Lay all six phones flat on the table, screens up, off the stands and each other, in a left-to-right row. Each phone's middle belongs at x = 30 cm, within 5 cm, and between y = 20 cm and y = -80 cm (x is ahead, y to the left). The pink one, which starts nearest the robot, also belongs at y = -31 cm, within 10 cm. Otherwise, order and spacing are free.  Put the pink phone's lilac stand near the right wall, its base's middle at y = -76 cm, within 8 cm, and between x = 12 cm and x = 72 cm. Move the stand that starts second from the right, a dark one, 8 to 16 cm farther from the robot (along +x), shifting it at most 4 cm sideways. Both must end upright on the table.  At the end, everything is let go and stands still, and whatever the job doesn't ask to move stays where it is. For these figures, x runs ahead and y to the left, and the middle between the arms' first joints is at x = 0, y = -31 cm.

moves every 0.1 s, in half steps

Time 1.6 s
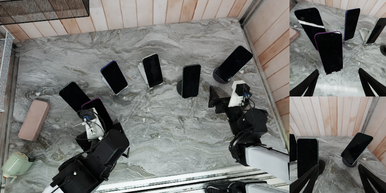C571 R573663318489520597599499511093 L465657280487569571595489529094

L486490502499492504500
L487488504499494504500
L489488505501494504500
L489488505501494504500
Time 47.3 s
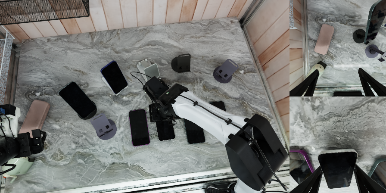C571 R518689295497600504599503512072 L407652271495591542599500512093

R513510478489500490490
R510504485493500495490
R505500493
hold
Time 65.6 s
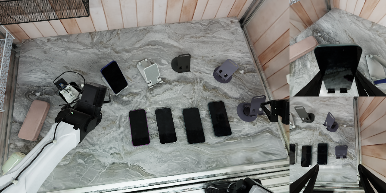C571 R606645294491585551599504511093 L435667308449567554573501569071

L498500498500500500476
L497486506506498501490
L496470514512496502490
L487456518516494500490
L479440521520490499490
L473412525529488496490
L468388526535488495490
L499388492512506487490
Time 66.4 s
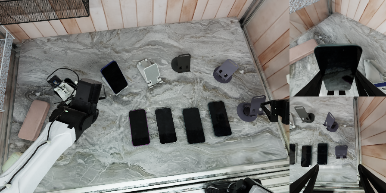C571 R606645294491585551599504511093 L432661310448565556570495571071

L531396462489526480490
L560422429463546475490
L573450407445556474490
L583470392433564475490
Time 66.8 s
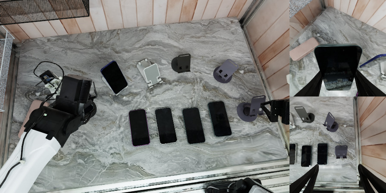C571 R606645294491585551599504511093 L437650304463575554578494562071

L588478383429568472490
L591472391436568469490
L592466399442568468490
L599484439460562468490
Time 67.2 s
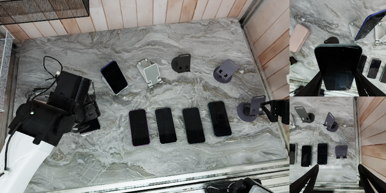C571 R606645294491585551599504511093 L452645290491594534594497533071

L606512474474556470490
L591572496485542476490
L577610512494528481490
L551644499493518489490
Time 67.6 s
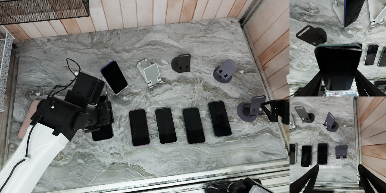C571 R606645294491585551599504511093 L463657287504597522598492516071

L532660486488512496490
L519648478482508500490
L511632475479506503490
L512600487481506504490
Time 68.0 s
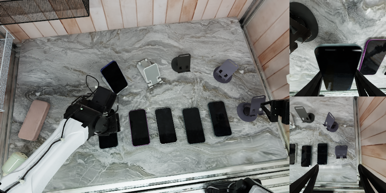C571 R606645294491585551599504511093 L464681282501600509599498515071

L513580492483506504490
L511554493488504500490
L511534495490504499490
L510512497496504497490
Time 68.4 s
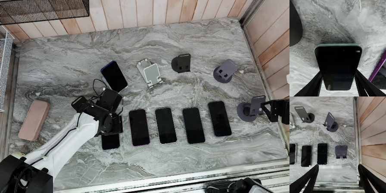C571 R606645294491585551599504511093 L464692282498600502599502514071

L510502497
L510494499
L508494497
L508494497
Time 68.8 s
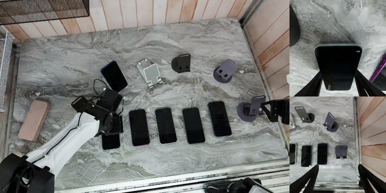C571 R606645294491585551599504511093 L464692282498600502599502514071

L508494497
L506496497
L504496499
L500498498
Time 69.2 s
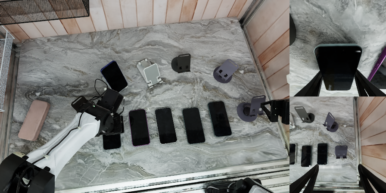C571 R606645294491585551599504511093 L465692282499600502599501512071

hold
hold
hold
hold
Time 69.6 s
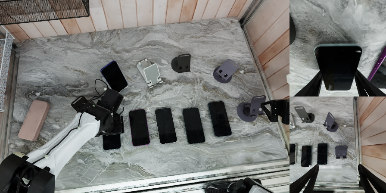C571 R606645294491585551599504511093 L465692282499600501599501512071

hold
L500498500500498500524
L500498500500498500524
L500498500500498500519
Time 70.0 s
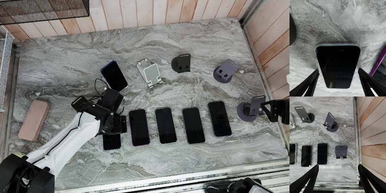C571 R606645294491585551599504511093 L465691282499600502599501512093

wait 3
L498488498502500498500
L498476498506500497500
L500442502519498494500
L501416506529498492500
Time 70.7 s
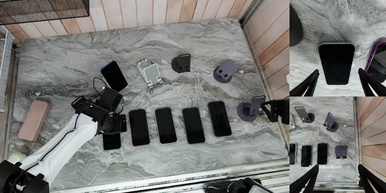C571 R606645294491585551599504511093 L466686283502600507599497512093

L504416543555484509500
L506432579575468530500
L506448608589454546500
L497448625600444554500
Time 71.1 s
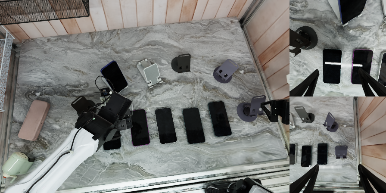C571 R606645294491585551599504511093 L470674291489592538598503520093

L501446627600446552500
L512438623598450549500
L528444609589460542500
L539452598582466539500
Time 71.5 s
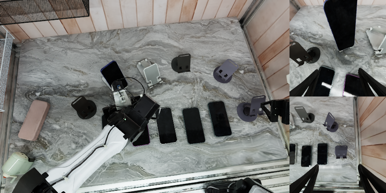C571 R606645294491585551599504511093 L476670306463566565591512540093

L526470592565470529500
L510482592550472521500
L484482577537474513500
L467478562527476508500
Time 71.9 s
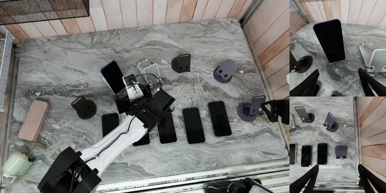C571 R606645294491585551599504511093 L481669318452549573586510550093

L465480538519482507500
L475486523515488506500
L485494510511492508500
L489496509511494508500
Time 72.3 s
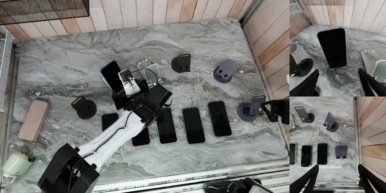C571 R606645294491585551599504511093 L479667321449547572584508554093

L489498507509494507500
L489498507509494507500
L491500505507494507500
L492504503505496505500
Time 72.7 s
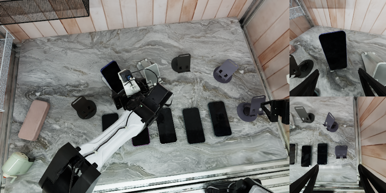C571 R606645294491585551599504511093 L478667322447543573583509555093

L494502501
L498500502
hold
L496504497
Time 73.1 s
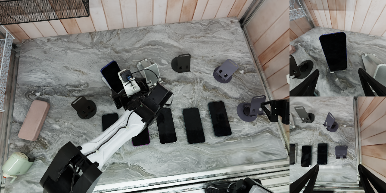C571 R606645294491585551599504511093 L478666322446541573582508556093

L496504497
L496504497
L496504497
L498504498
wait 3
L490498513500496498500
L480496526503492496500
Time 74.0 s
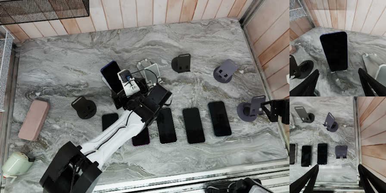C571 R606645294491585551599504511093 L477667322446541573582508557093

L470492540505490495500
L469488550507488495500
L475484549507490493500
L482482544507492493500
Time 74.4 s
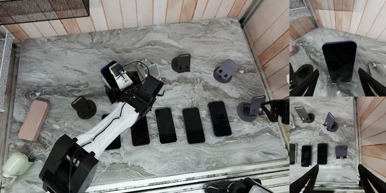C571 R606645294491585551599504511093 L470667328441541569578506563093

L487484537507494495500
L492486533505494495500
L492490527504496497500
L491490523504496497500
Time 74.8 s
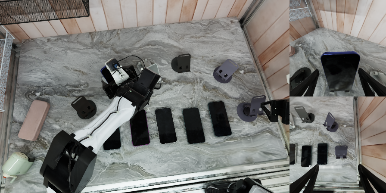C571 R606645294491585551599504511093 L467666332438540568575503566093

L496490516
L502490512
L509490511
L509490511
L511490512
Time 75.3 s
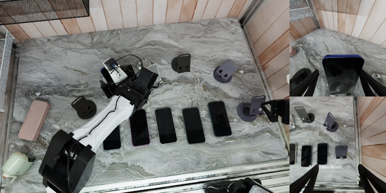C571 R606645294491585551599504511093 L465666333438540567574503567093

L511490512
L507492507
L504496503
hold
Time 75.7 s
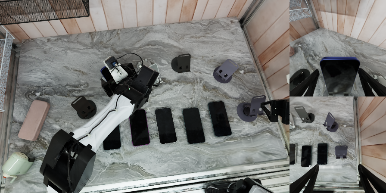C571 R606645294491585551599504511093 L466664334438540568574501567093

hold
L502500500498502500460
L502500500498502500460
L502500500498502500472
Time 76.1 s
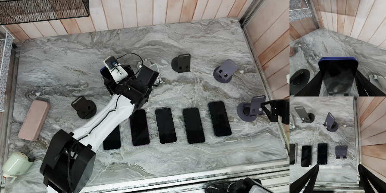C571 R606645294491585551599504511093 L466664334438540568574501567071

L502500500498502500476
L502500500498502500476
L502500500500502500476
L501480504506498499490
L501462508512496498490
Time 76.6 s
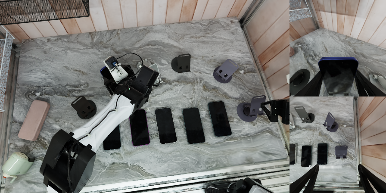C571 R606645294491585551599504511093 L466664334438540568574501567071

L495444509517496496490
L489430509519494494490
L483408506523494491490
L479380505530492488490
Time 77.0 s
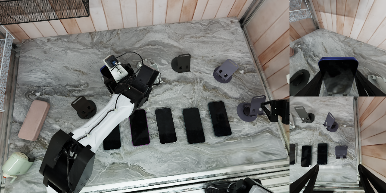C571 R606645294491585551599504511093 L466662335438539568574499567071

L464386467515504480490
L453406429497516475490
L436456387471528474490
L436500372455536474490
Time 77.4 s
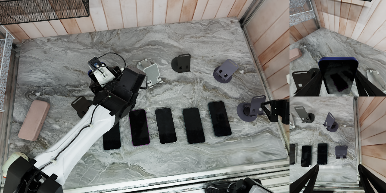C571 R606645294491585551599504511093 L458652323448549570578495562071

L440538361441546476490
L445560351432552477490
L450564346429560476490
L454560347429568474490
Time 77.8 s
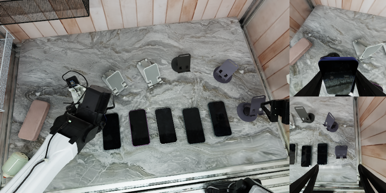C571 R606645294491585551599504511093 L445660300469576556590505543071

L448560360433574475490
L445562372436578477490
L423572411440560478490
L409582441442542478490
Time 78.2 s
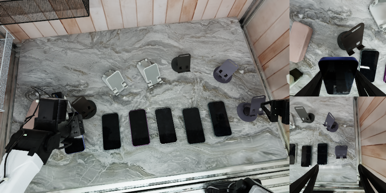C571 R606645294491585551599504511093 L432668284487592536598506520071

L414594478448522481490
L429598503454510482490
L468578516468508484490
L494562515478508487490
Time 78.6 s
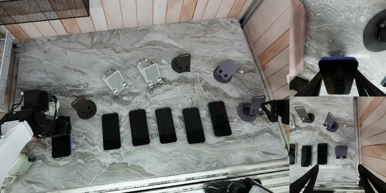C571 R606645294491585551599504511093 L416685281495600507599504515071

L509540505485506490490
L510526501491504491490
L510510501497502494490
L510500501
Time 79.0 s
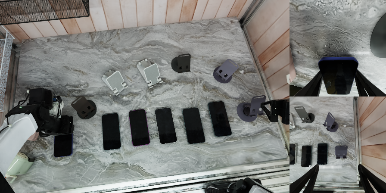C571 R606645294491585551599504511093 L417692282497600501599502512071

L508498503
L508498501
L508496501
L508498501
L506496501
L504498501
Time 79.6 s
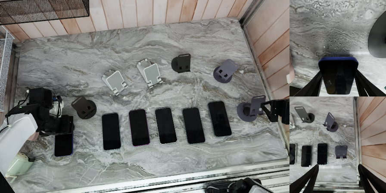C571 R606645294491585551599504511093 L417691282499600502599501511071

L502498498
hold
hold
hold
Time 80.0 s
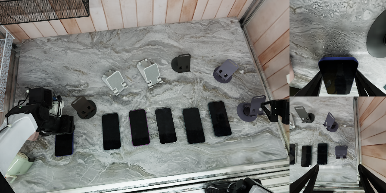C571 R606645294491585551599504511093 L418691282499600502599500511071

hold
hold
hold
hold
L500500500500498500523
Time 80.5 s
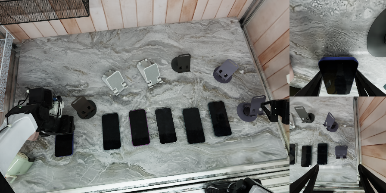C571 R606645294491585551599504511093 L418691282500600501599500511073

L500500500500498500523
L500500500500500500519
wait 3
L500490500504500501500
L500480500508500501500
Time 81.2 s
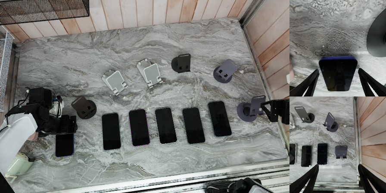C571 R606645294491585551599504511093 L418691282500600501599500511093

L500458500514500502500
L500440500522500503500
L503414480518500502500
L508402459512500502500
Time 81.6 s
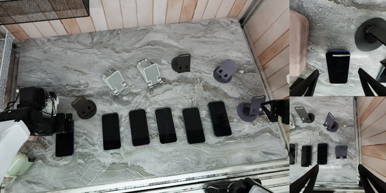C571 R606645294491585551599504511093 L418679283498599513599501512093

L508404455506500501500
L505412462502500498500
L503436480502500500500
L501454494504500501500
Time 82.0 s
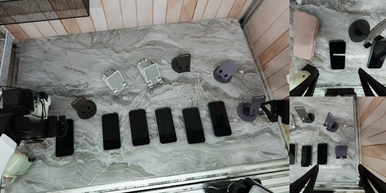C571 R606645294491585551599504511093 L418666279498599516599501512093

L499476496
L498488498
L498492502
L497492504
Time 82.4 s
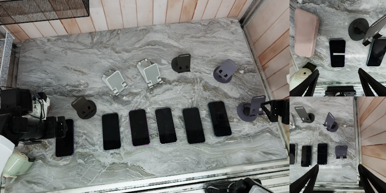C571 R606645294491585551599504511093 L418665278498599516599501512093

L497492506
L497492506
L497492506
L497492506
L497494506
L497498504
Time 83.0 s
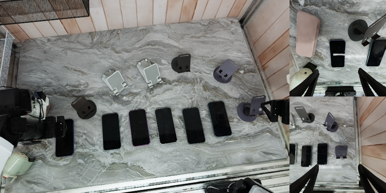C571 R606645294491585551599504511093 L418664278497599517599501512093

hold
hold
hold
hold
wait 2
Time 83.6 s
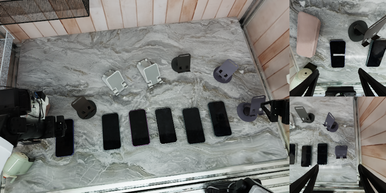C571 R606645294491585551599504511093 L418664279497598518599501512093

hold
hold
hold
hold
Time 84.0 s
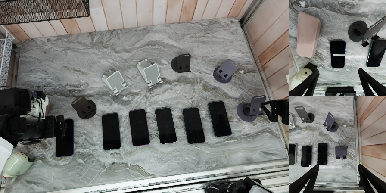C571 R606645294491585551599504511093 L418664279497598518599501512093

hold
hold
hold
